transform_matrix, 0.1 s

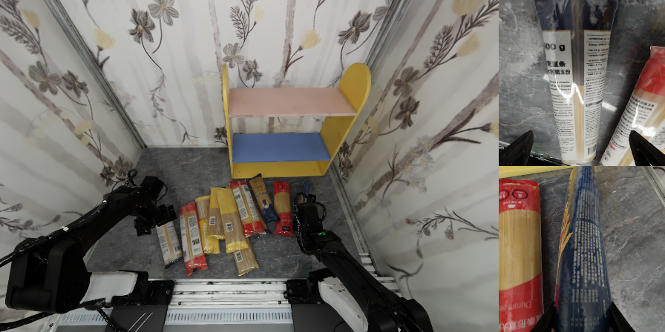R 256 -307 70, 64 -21 -74, -25 -97 5, 39. L 220 285 80, -1 -1 -100, 49 -87 0, 95. Camera -58 -61 800, 64 -1 -77, -1 -100 1
right matrix: 0.724 -0.250 0.642 0.256 -0.151 -0.967 -0.206 -0.307 0.672 0.052 -0.738 0.070; gripper: 0.039
left matrix: 0.870 0.493 -0.009 0.220 0.493 -0.870 -0.010 0.285 -0.013 0.004 -1.000 0.080; gripper: 0.095

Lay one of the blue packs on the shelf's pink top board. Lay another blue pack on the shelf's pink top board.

right matrix: 0.664 -0.138 0.735 0.268 -0.087 -0.990 -0.107 -0.301 0.742 0.008 -0.670 0.158; gripper: 0.000
left matrix: 0.864 0.504 -0.013 0.217 0.504 -0.864 -0.002 0.286 -0.012 -0.005 -1.000 0.081
